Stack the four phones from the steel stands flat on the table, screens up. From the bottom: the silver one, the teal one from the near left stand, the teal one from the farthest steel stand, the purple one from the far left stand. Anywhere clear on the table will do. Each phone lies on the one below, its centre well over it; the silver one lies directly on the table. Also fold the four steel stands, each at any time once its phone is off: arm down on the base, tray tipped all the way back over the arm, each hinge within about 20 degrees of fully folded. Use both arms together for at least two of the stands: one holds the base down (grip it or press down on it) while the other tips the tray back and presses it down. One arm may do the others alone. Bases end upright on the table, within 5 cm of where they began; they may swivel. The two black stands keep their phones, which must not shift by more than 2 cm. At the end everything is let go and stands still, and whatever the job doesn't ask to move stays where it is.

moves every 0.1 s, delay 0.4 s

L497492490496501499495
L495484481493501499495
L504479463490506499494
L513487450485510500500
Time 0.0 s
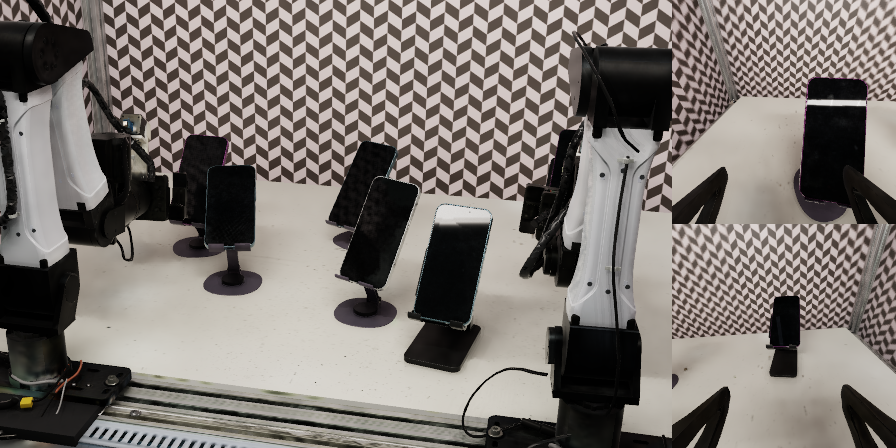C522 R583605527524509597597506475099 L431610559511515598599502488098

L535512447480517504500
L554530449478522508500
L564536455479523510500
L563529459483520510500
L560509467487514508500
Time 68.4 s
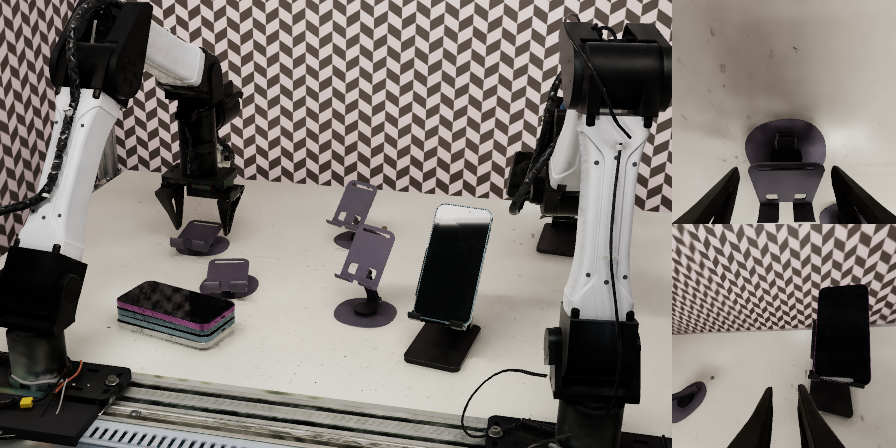C522 R571605558499529596598519495013 L448633568499600504596502474078

R431550501451479529500 L552463515528512491505
R429546488450481529500 L568460521537515487505
R433538472451484528500 L572452519542515482505
R437531462451486527500 L572444518545514479500
R451523457457490522500 L571441512547513475500
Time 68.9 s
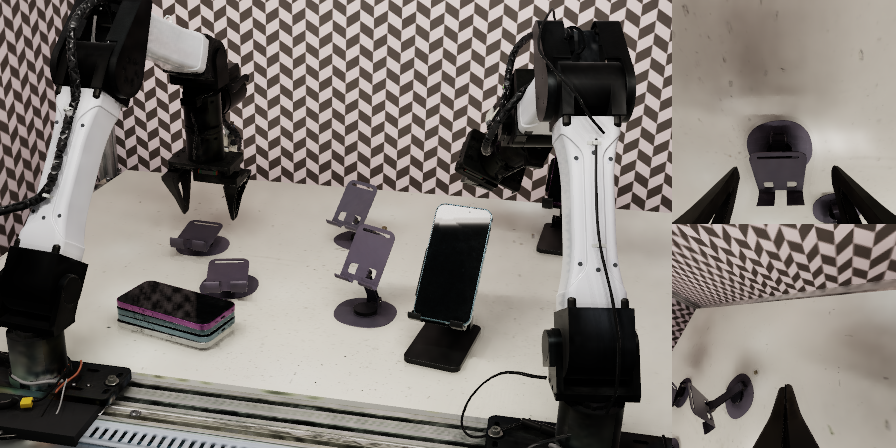C522 R549616580462559572587549506000 L453626570501599511595503470079

R463517460464493518500 L573437509548513473500
R477513465473496512500 L571456505548513471500
R486509475482497508500 L570473503547512470500
R491507483488498505500 L549493496540509474500
R493506488492498504500 L532502492534507476500
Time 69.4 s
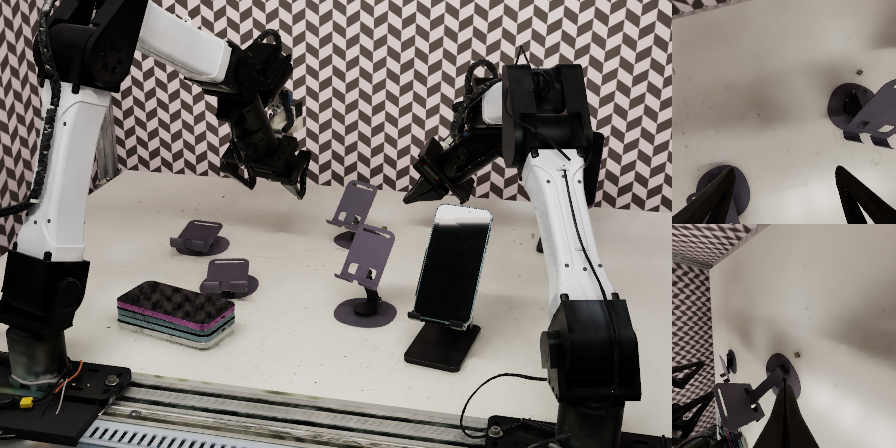C522 R527625579434567533569572493000 L480616570526583550588502452085

R493507491493498503500 L516499491527504480500
R493507491494498503500 L508491492522503483500
R494507493495499502500 L506475499518502486500
R496505494497499502500 L506471502514501489500
R498503496 L503476502510501493500
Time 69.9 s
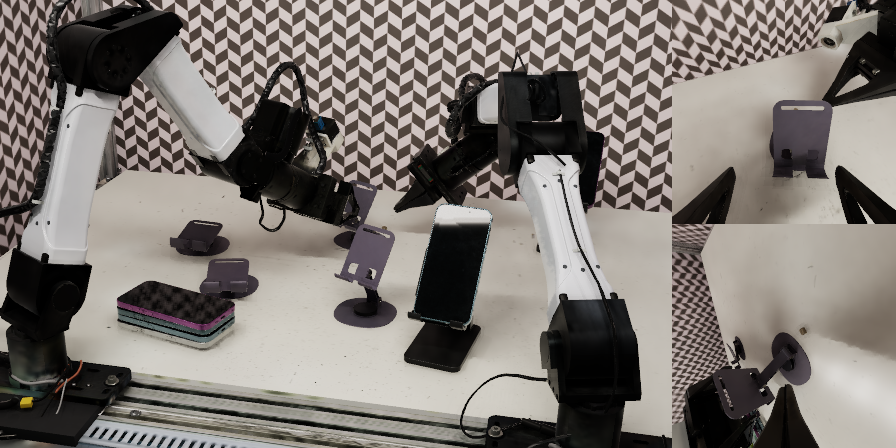C522 R524626573429567523565574483000 L500623564552549570580501440085

R499503497 L501486500507501496500
R501503498 L500492498504501498500
L499495497503501499500
L499498497
L500498498
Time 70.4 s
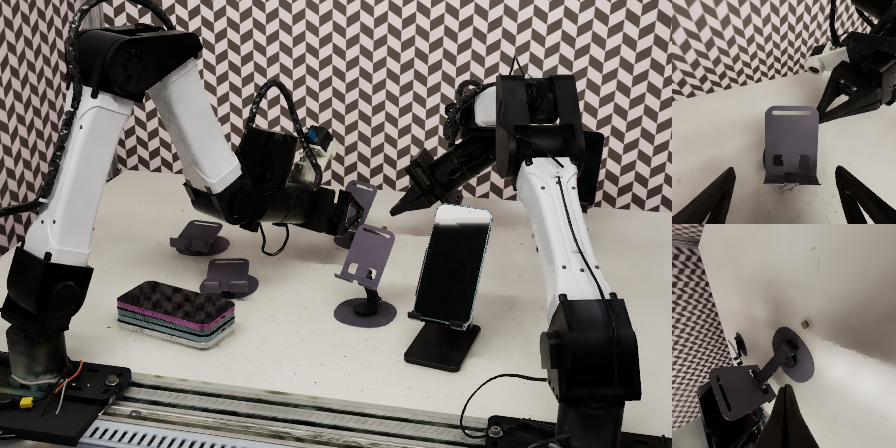C522 R522627571427566519563575481000 L502620564558532575579500439085

R501499502 L500497499
R501498502 L500498499
R501498502 L500498499
R501498502
R501498501 L501498500
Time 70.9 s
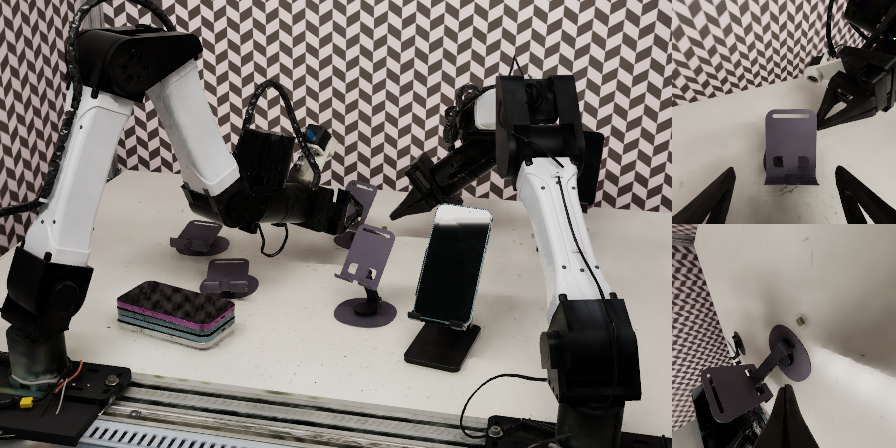C522 R522628571427566518563575480000 L501619563558529576579501439085

R501498501 L501498500
R501498501 L501498500
R501497501 L500498500
R501497501
R500497501
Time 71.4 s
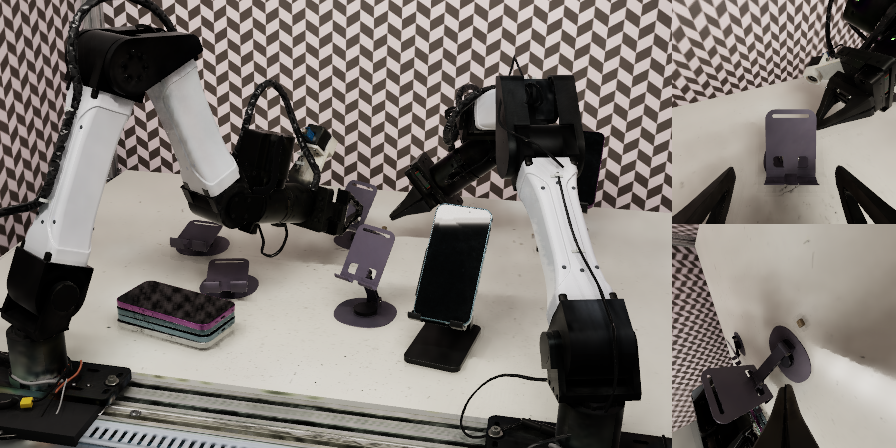C522 R522628571427566518563575480000 L501619563558529576579501439085

R500497501
R500497501
R501497501
R501497501
R500497501
R500497501
R500497501
R500498501
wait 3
L508502507
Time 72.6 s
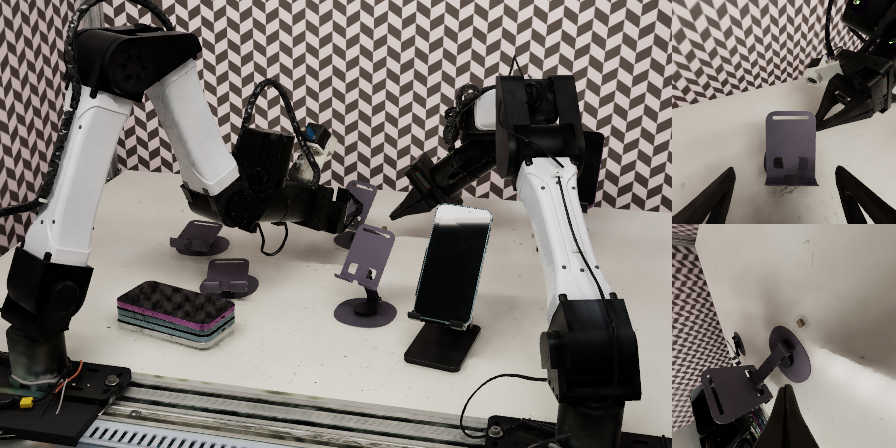C522 R522628571427566518563575480000 L501619563559529576579501439085

L516504514501501500500
L521506520
L522514521
R495507502 L517523516498501502500
R489514504 L513524513498501503500
R487520505 L508520508498501503500
R485527506 L505516505498501502500
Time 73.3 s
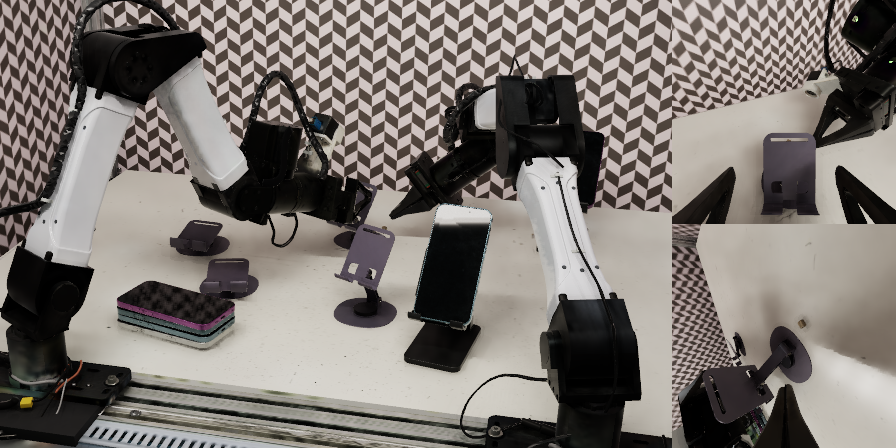C522 R522628571427566519563575480000 L505615567559525577579501439085

R488532504 L503514503
R492536502497501499500 L503514502
R497531501497501499500 L503514502
R498526500496501499500 L503514502
R498525498496501499500 L502513501
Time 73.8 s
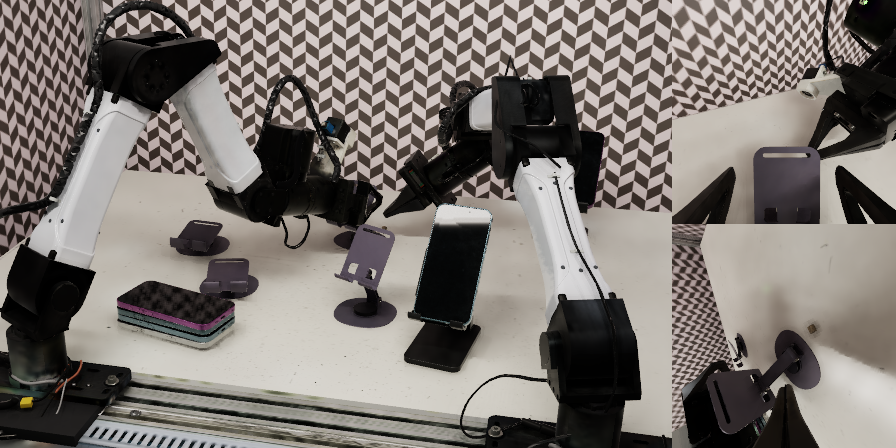C522 R519628573426565520562576483000 L509618571560526576578501438085

R498525497495501499500 L501508500
R498523498496501499500 L501503500500500501460
R498523497496501499500 L501499501501500500460
R498521497496500499500 L500499501500500500475
R498515496497500499500 L500500500500500500484
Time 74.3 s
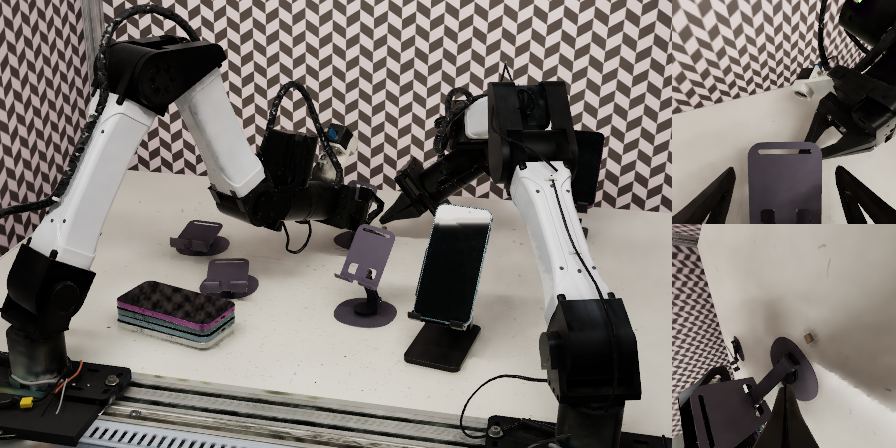C522 R518631574426565520562576483000 L510621571560528575578501437085

R499508498 L500500500500500500484
L500500500500500500484
R500498500
R501498500
R501498500
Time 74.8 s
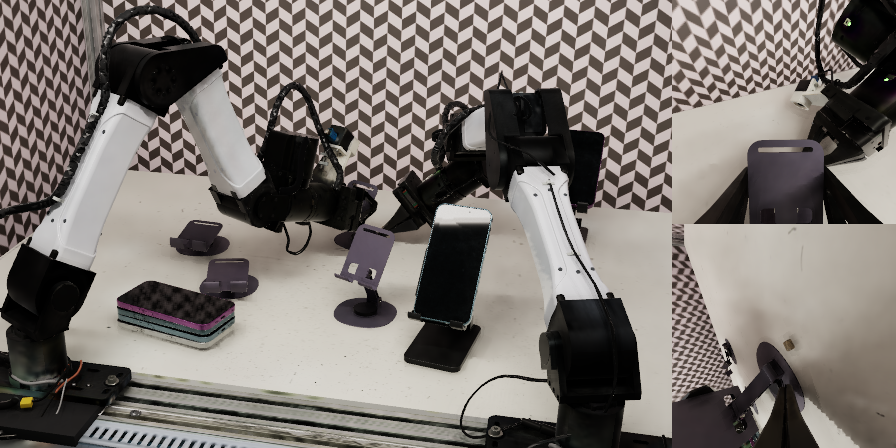C522 R518637573427566518563575480000 L510622571560528575578501437058

R501497500
R500496500
R500496500
R501496500
R500496501
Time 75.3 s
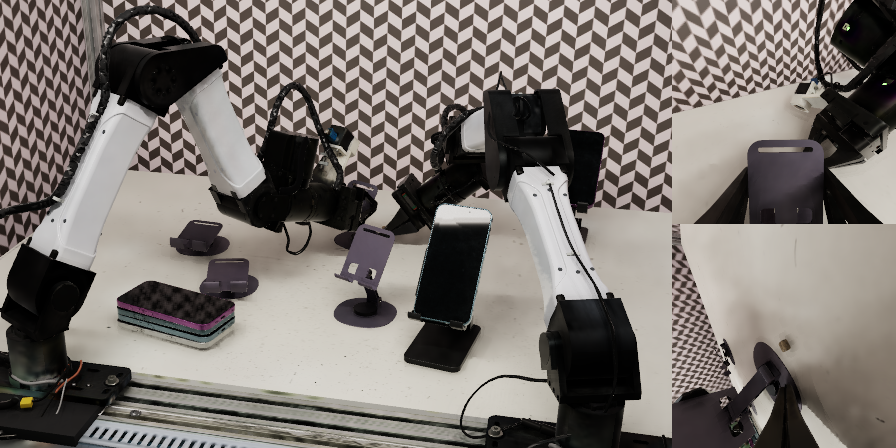C522 R518638573427566518563575480000 L510622571560528575578501437058

R500496501
R500496501
R500496501
R500496501
R500496501
R500496501
R500496501
R500496501
R500496501
R500497501
R500497501
R500496501
R500497501
R500497501
R500497501
R500497500
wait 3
R501504498499500499500
R502510497498500498500
R505520494495501496500 L486548485487500513490
R508529490492502494500 L472596470473500526490
R510538486489502492500 L459622456465500534490
R512548482487503490500 L445646442457500541490
R512547482487502491500 L439653436454501544490
R511546483488502491500 L434661431452501546490
